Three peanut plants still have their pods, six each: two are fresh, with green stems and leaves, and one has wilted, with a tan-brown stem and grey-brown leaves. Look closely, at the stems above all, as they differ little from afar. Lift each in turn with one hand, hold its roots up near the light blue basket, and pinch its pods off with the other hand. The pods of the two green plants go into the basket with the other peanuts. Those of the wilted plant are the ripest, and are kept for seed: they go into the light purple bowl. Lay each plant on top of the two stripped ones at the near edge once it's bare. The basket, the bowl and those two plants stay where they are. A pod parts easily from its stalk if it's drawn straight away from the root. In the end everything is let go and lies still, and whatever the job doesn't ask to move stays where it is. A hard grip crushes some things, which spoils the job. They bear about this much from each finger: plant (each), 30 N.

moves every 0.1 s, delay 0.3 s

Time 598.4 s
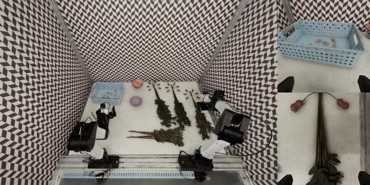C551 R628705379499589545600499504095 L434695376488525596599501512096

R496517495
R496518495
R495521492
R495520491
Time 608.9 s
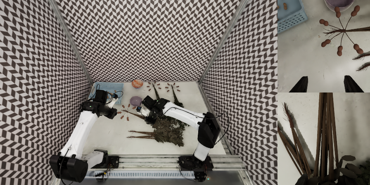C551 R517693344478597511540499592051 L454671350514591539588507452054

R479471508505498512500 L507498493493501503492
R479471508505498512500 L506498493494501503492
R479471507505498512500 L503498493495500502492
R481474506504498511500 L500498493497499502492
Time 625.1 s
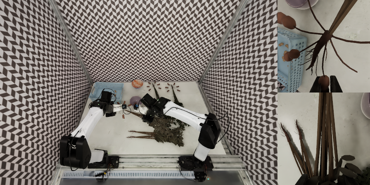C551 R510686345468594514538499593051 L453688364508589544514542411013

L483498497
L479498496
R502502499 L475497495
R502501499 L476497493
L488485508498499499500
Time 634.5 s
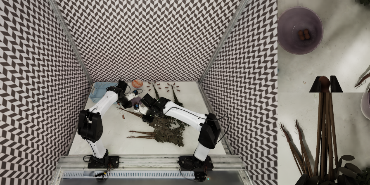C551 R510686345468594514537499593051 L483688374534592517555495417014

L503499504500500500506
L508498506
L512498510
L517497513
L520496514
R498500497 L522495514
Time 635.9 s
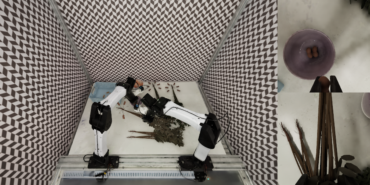C551 R510686345468594513537500593051 L493693388527594519562498422013

L501530515498490502500
L501533513499490501500
L501536511499489501500
L501527508500492500500
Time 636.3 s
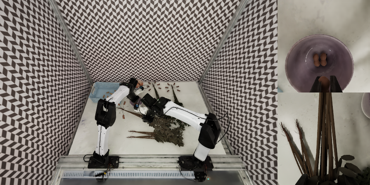C551 R510686345468594513537500593051 L492703394520596519570500429013

L501519503499495500500
L502510500499498499514
L503505500499499499514
L503505498498500499510
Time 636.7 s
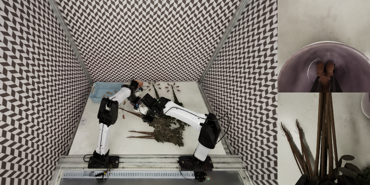C551 R510686345468594513537499593051 L492711397516597520576501435013

L502506497
L502506497
L502505498
L502488498499497500500
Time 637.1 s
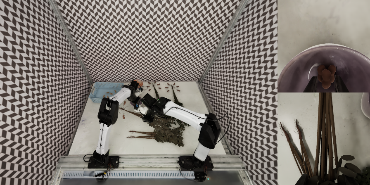C551 R511686345468594514537499593051 L492712398516596521577501437026

L502471498500495499500
L499450497501492499500
L496433497503489499500
L486425489504487499507
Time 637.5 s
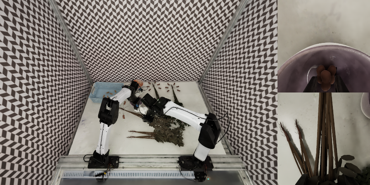C551 R511686345468594514537499593051 L492713397515597519578500438026

L478419482505486498507
L470421474506484498500
L464427471507483498500
L460446467506483498500
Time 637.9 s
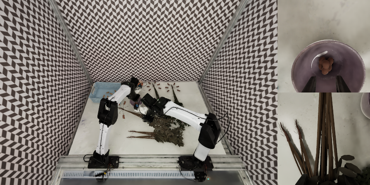C551 R510686345468594514537499593051 L491701397514597521584499446031

L461464467504484499500
L466475472504486500500
L476480481504489500500
L481486486505491499500
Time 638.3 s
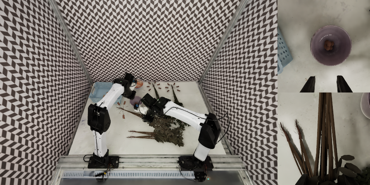C551 R510686345468594514537499593051 L482682388514595529591500458033

L484490488505492499500
L484492489505493499500
L487489493507494499500
L488487496508494499500
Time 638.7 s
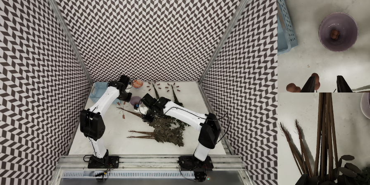C551 R510686345468594514537499593051 L476680381510595529595500468033

L489487497508495499500
L489487498507495499500
L489488498507495499500
L490488497506495499500
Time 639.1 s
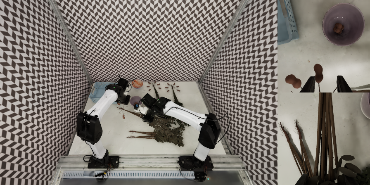C551 R510686345468594514537499593051 L473682377509595530596500473033

L492487498506497500500
L494486501506498500500
L494486502506498500500
L494486501506498500500
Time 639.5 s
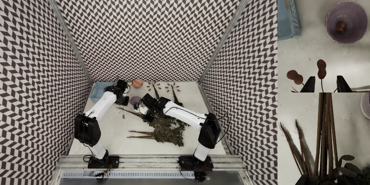C551 R510686345468594514537499593051 L471683376508595531597499476033

L495487501505498500500
L495486500505499500500
L496487501505499500500
L497492501503499500500
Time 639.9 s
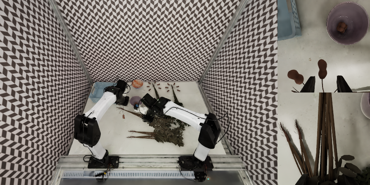C551 R510686345468594514537499593051 L471682376508594532597500477033

L498498501
L499502500
L499503500
L500503500
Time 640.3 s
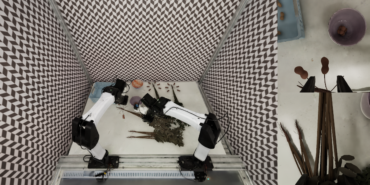C551 R510686345468594514537499593051 L470678376508593537597501478033

L500503500
L501503500
L501502500
L501502500
L501502500
L501502500
L500502500
L502514505
L503525510
L503530513
L503528514
L503514512503500499495
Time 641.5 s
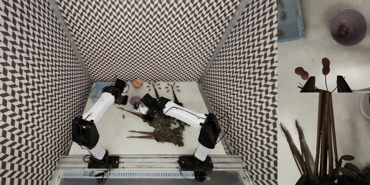C551 R510686345468594514537499593051 L470680376507593536598501478033

L503503509504501498495
L502498506503501499500
L501497504
L501498503
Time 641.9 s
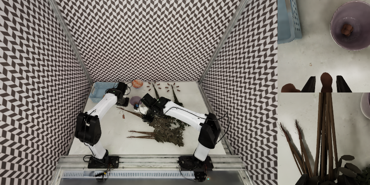C551 R510686345468594514537499593050 L470689379507594534598501478030

L501498502
L501498502501501499495
L500498502501501499495
L500499501501501499492
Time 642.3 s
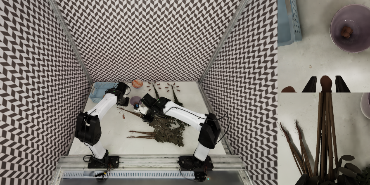C551 R510686345468594514537499593050 L470689379507593536598501478029

L501499500500501500492
L501499499500501500492
L500499499500500500492
L500499499500500500493
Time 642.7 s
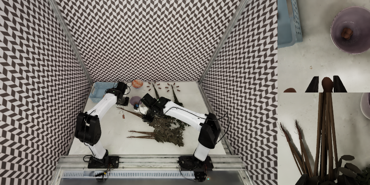C551 R510686346468594514537499593050 L470688380508593536598500478020

R502500499
R502500499
R502500498
R501500498
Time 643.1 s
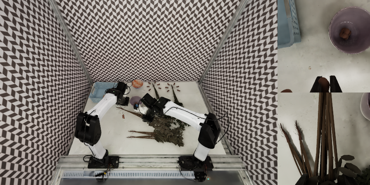C551 R510686346467593514537499593050 L471688380509593536597500477012

R502500499 L500499504
R502500499 L501499509
R502500499 L502498516
R502500498 L504497522
R501500498 L504497526
R501500496 L504497528
R500500496 L512505530500498499500
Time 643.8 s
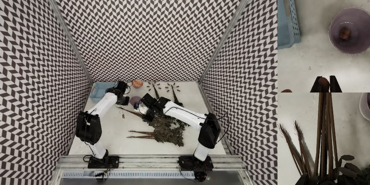C551 R510686346468593515538498592050 L471688381509593535597499477012

R497499499 L521513529497497498500
R496498500 L520515520496497498500
R497498501 L525522512494496497500
R497498501 L529525506493495496500
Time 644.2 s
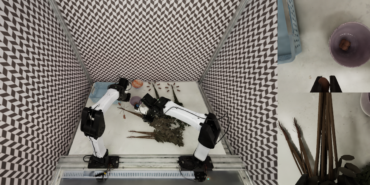C551 R511686345469594514538499592050 L473688390508593536598500478012

R498498502 L529523507494495496500
R498499502 L530529507494494496500
R499499502 L531532506493493495500
L529528506494494495500
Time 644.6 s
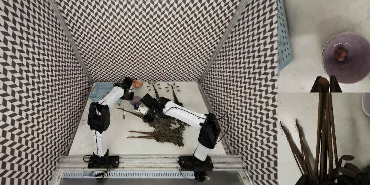C551 R511686345469594513538499593050 L480695395508594532598498481012

L526531506495494495500
L523534505495494495500
L518525505497495495500
L514515504498496496500
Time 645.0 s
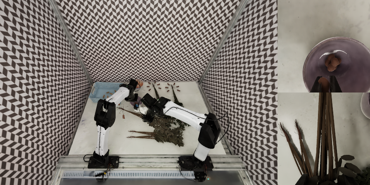C551 R510686346468594514538499593050 L487705396508596526599496486012

L511504503499498496515
L510500503500499496515
L510500503500499497510
L509501502500499497500
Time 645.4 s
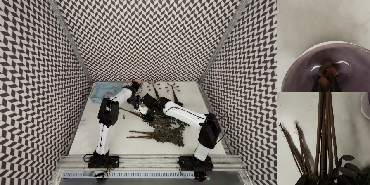C551 R510686346468594514538499593050 L489712396508597523599494490014

L508502501
L506504499
L501488497498496497500
L496471496498492496500
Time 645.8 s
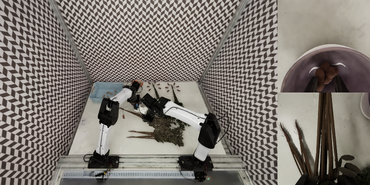C551 R510686346468594514537499593050 L490711397509597524599493491026

L485454489498488495500
L473442481497485494500
L461434474497483493508
L452429473498482493508
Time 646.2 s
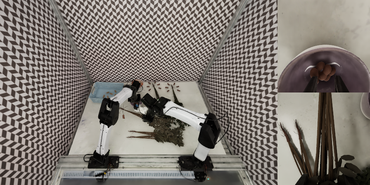C551 R510686346468594514537499593050 L492709397512596524599489495026

L447436469498482493500
L446447463495482494500
L450464460493484494500
L456476462493485494500
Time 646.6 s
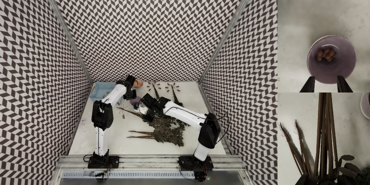C551 R510686346468594514537499593050 L483691394515595526598481511033

L463484465493488495500
L473488471495491496500
L479494476497493496500
L481500477497494497500
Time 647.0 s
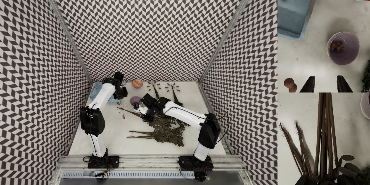C551 R510686346468594514537499593050 L468679386517595526593476528033

L482503480498494497500
L484501485500494498500
L487498488501495498500
L489496490502496498500
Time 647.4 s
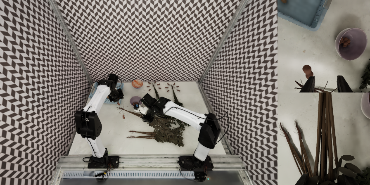C551 R510686346468594514537499593050 L462679380519596522589474537033

L489496491503497498500
L488497490502497498500
L488497490502496498500
L491495492502497499500
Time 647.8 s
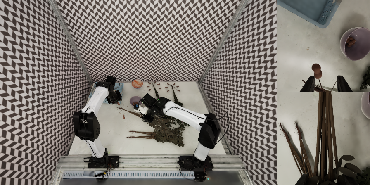C551 R510686346468594514537499593050 L460681378519596522587473541033

L493494493
L495493494
L495493493
L495493493
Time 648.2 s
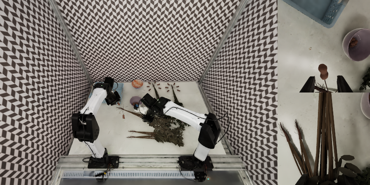C551 R510686346468594514537499593050 L458683377520595522586472543033

L495494493
L495494494
L497497497
L499500498
L500502499
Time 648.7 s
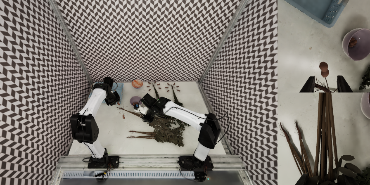C551 R510686346468594514537499593050 L457681376520595524585471544033

L500502499
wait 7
L502513502
L505523505
L506528508
L506526512
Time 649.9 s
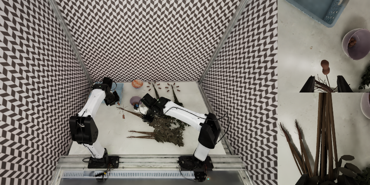C551 R510686346468594514537499593050 L456681375520595524585471544033

L506517513502500500495
L505510511502500500495
L504505509
L503505506
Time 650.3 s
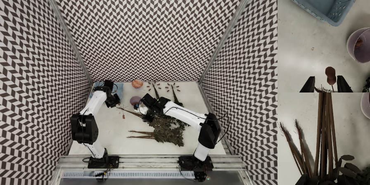C551 R511686345468594514537499593050 L457688375520595523585471544033

L502505505
L502505504
L501503502500500500495
L501501501500500500495
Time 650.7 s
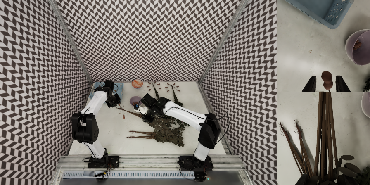C551 R511686345468594514537499593050 L458689377521595524585470543029

L500500500500500500492
L500500499500500500492
L500500499500500500492
L499500499500500500492
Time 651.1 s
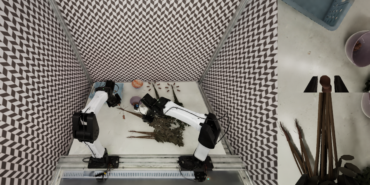C551 R511686345468594514537499593050 L458690377521595524585470544024

L499500499500500500493
L499500499500500500494
L499500499500500501495
L499499499500500501495
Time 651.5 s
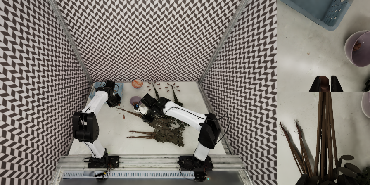C551 R511686345468594514537499593050 L458690378521595524585470543015

L495499503500500500506
L492499507
L489498512
L487498517
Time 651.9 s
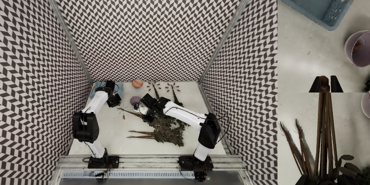C551 R511686345468594514537499593050 L458690378521595524585470543015

L483496521
R502501498 L481495524
R504502496 L495496529503502504500
R502501498 L515498530502505505500
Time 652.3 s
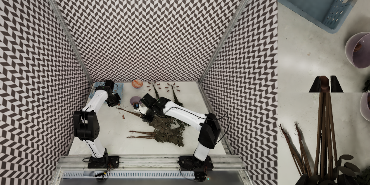C551 R510686346467593515537499593050 L457690379523595522584470544014

L526499527502506504500
L535503520502507504500
L536505513501505504500
L538506513502504504500
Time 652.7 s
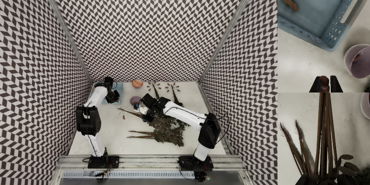C551 R510686345468594514537499593050 L456691388520595524586471543014

L541508514502503504500
L541509514503503504500
L540510515503502504500
L538514516504502504500
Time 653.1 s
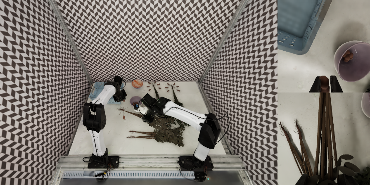C551 R511686345468594514537499593050 L468694391518596522590475536014

L536518516504503504500
L533521515504503504500
L527527515504503503500
L522532515504503503500
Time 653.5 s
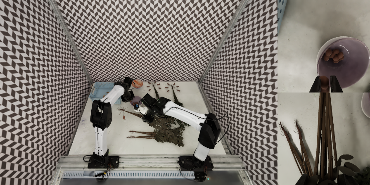C551 R511686345468594514537499593050 L482700392515597520593479530014

L515526514505502502500
L509517512504501502500
L504507508503501501500
L503502507503500501514
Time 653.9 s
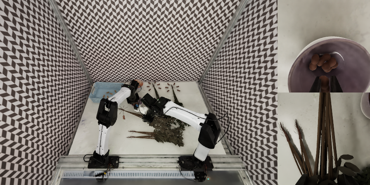C551 R510686345468594514537499593050 L490709394512597520595482526014

L502501506502500501513
L502502505502500501509
L502502504
L503501504
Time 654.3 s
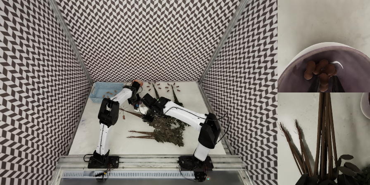C551 R510686345468594514537499593050 L491712396512597522595483525022

L502501503
L500484500502501500500
L497467498503502499500
L489449489504502499500
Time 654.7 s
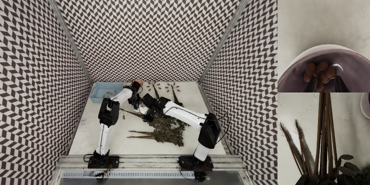C551 R510686345468594514537499593050 L491713396511597523595483525026

L481434481506503499500
L471424473507503499507
L464427466507503500507
L458440461505503501500
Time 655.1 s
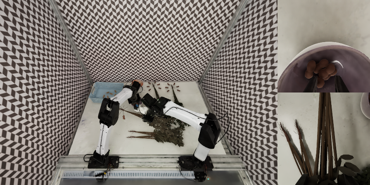C551 R510686345468594514537499593050 L491709395511597523596484524026

L455451457503502502500
L458458452502503502500
L461459450503503502500
L469468448503503502500
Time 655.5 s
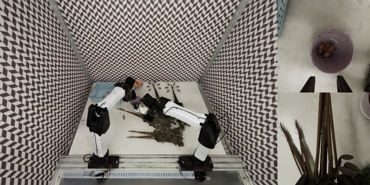C551 R510686346468594514537499593050 L482687387513594531596480520033

L476477448504503501500
L481487451503502501500
L489496452503501502500
L496500455503500502500
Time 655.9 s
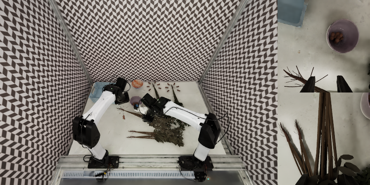C551 R510686346468594514537499593050 L472675373512593535596480518033

L501503458504500501500
L500501470504498500500
L497501478504497499500
L497501483505496499500
